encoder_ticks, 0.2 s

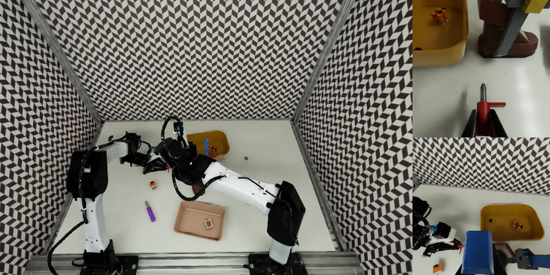R joints 56 101 90 -25 43 26, 359 39 276, 88 13 -45, 14 -99 0, 12. L joints -3 124 82 -43 55 79, 397 146 51, 0 -82 -57, -100 -5 8, 14. Camera -114 -56 892, 63 0 -77, -1 -100 -1
2688,3197,3074,1764,2534,2348,12,2018,3459,2986,1554,2675,2950,14

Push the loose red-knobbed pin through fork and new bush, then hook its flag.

2688,3197,3074,1764,2534,2348,0,2037,3378,2998,1432,2745,2914,0
